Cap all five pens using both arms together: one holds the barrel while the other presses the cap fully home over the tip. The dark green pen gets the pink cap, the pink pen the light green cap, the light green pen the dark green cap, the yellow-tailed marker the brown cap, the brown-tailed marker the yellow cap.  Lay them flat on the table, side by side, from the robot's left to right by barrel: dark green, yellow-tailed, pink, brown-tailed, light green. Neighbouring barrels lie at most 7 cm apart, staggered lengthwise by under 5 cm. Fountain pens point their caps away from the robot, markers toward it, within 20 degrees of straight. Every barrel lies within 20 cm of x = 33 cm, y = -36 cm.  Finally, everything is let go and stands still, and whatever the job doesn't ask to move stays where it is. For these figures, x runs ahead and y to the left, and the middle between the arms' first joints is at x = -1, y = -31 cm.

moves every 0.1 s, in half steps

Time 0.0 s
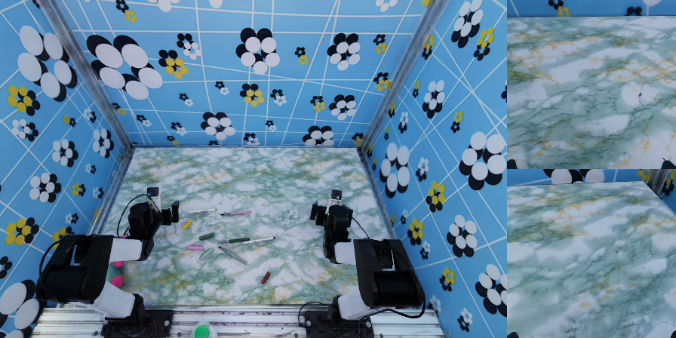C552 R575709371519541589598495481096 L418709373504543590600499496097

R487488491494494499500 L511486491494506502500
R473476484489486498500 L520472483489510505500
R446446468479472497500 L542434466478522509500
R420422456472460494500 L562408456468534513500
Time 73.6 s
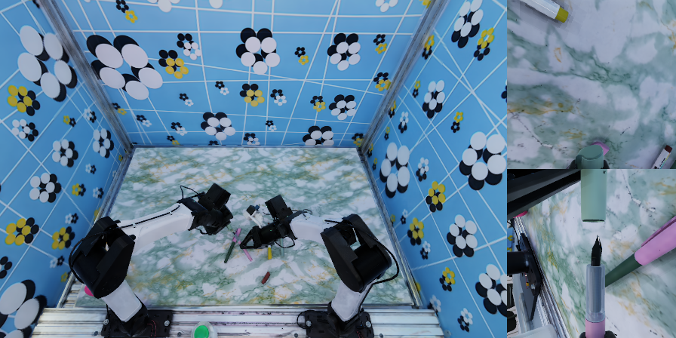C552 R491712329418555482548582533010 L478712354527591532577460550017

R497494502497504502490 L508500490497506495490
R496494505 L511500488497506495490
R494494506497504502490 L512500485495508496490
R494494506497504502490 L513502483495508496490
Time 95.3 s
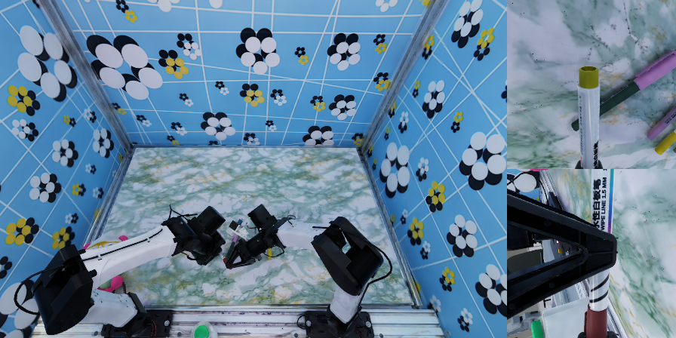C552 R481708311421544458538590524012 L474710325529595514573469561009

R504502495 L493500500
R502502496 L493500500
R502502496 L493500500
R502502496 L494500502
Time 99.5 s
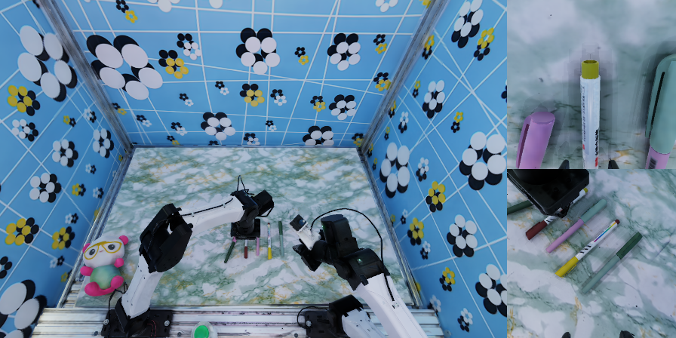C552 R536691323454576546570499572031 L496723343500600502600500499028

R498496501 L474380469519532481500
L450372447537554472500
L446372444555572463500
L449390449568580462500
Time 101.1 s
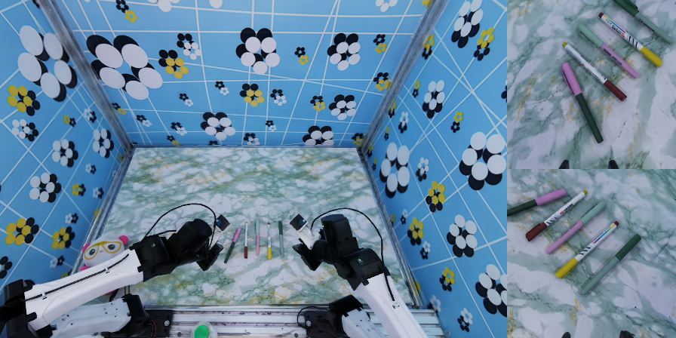C552 R536690323454576547570498572031 L476692323544579543569501428028

L507488503505500492500
L504494502
hold
hold
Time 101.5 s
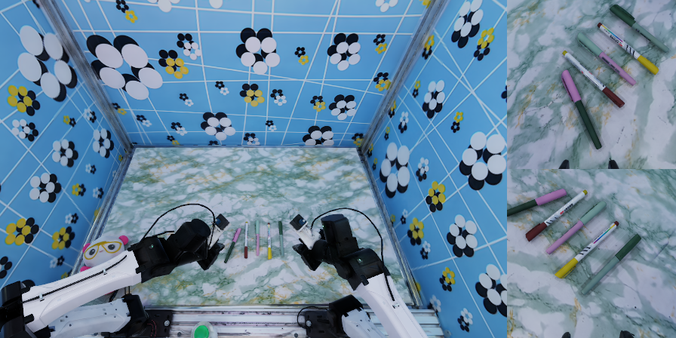C552 R536690323454576547570498572031 L477690323546577545569500428028

hold
hold
L504518510489490505500
L511534521479480511500
L523570544462458522500
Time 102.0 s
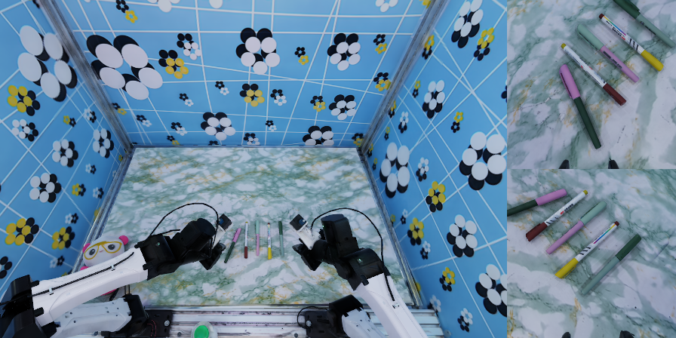C552 R536690323454576547570498572031 L478695324541581542572499431028

L533586564451440527500
L528592567453434527508
L514592560460434527508
L498574534475450520500
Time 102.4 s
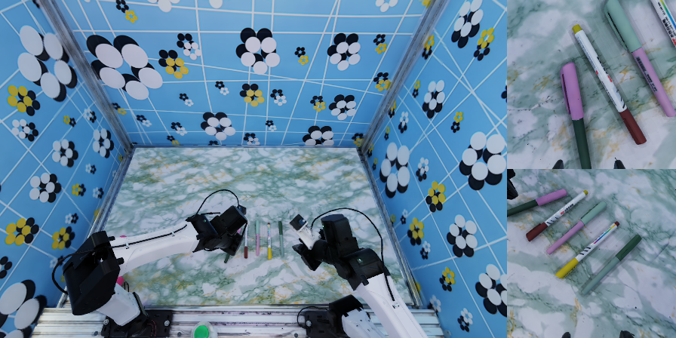C552 R536690323454575546570498572031 L486711334519593530588498453035

L488558519484464515500
L481532507491478508500
L485514507494484506500
L487508506496488505500
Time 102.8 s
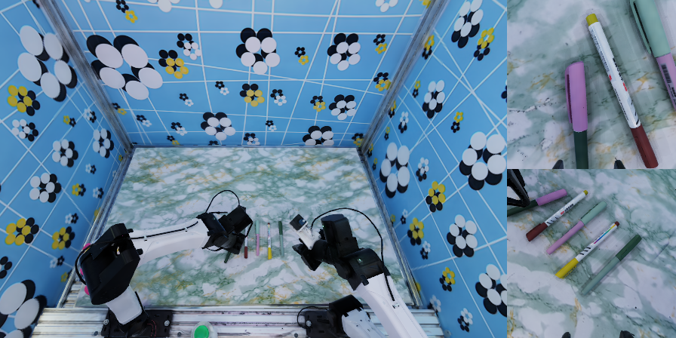C552 R536690323454575546570498572031 L486716335514595528592498461035

L487508506497490507500
L487508506497492507500
L487508506497494507500
L489506505497494507500
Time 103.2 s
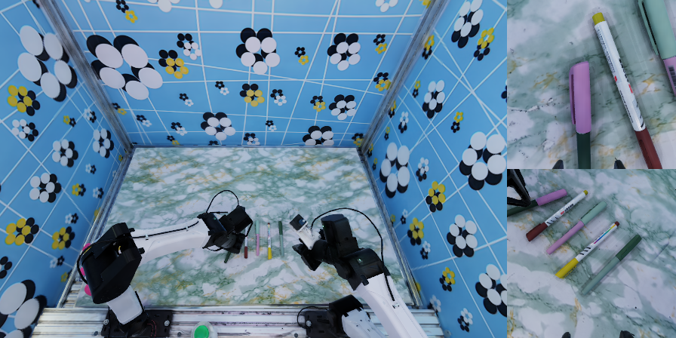C552 R536690323454575546570498572031 L485716336512595527593499463035

L492502503
L496498500
hold
hold
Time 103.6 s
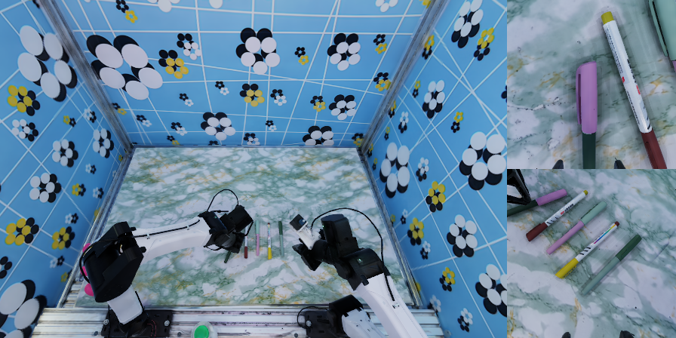C552 R536690323454575546570498572031 L484716336510596527594500465035

hold
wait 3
L498516494
L495532484
L496544486
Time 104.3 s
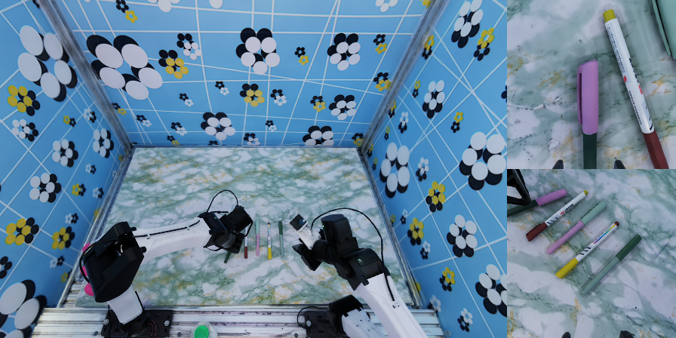C552 R536690323454575546570498572031 L483718336509596527594501465035

L496554486
L500546493
L504540495
L504532495
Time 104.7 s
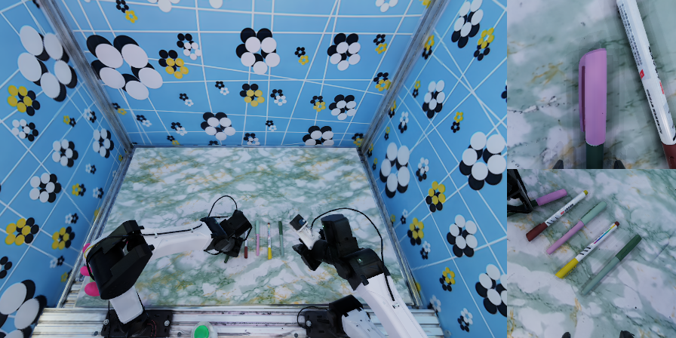C552 R536690323454575546570498572031 L483724335509596526594501466035

L504528495
L501522494
L500518493
L497514492
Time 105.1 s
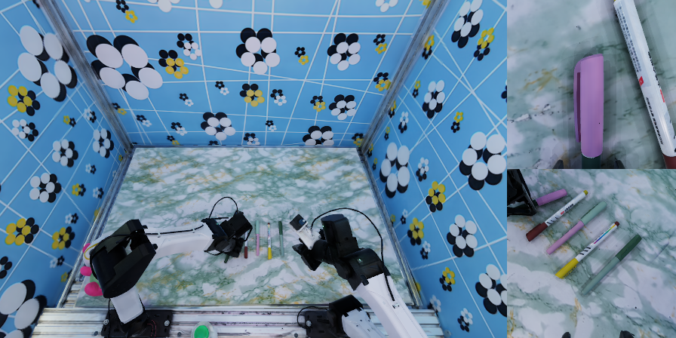C552 R536690323454575546570498572031 L483725336510596527594500466035

L496514490
L495516489
L495516489
L496512490500502500465
